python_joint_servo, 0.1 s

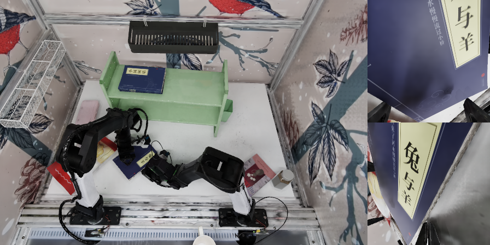R joints 66 114 49 26 0 90, 194 129 11, 31 71 -64, -27 -58 -77, 0. L joints -19 107 72 -69 1 50, 256 215 44, -26 8 -96, -90 -38 21, 90. Camera -163 -42 978, 55 -1 -84, 1 -100 2
right.servo_j([1.155, 1.993, 0.859, 0.457, -0.006, 1.563])
right.gripper.move(0.000)
left.servo_j([-0.337, 1.875, 1.260, -1.207, 0.023, 0.866])
left.gripper.move(0.090)

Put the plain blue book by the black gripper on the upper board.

right.servo_j([1.155, 2.009, 0.848, 0.428, 0.005, 1.565])
left.servo_j([-0.255, 1.770, 1.121, -1.050, 0.235, 0.977])
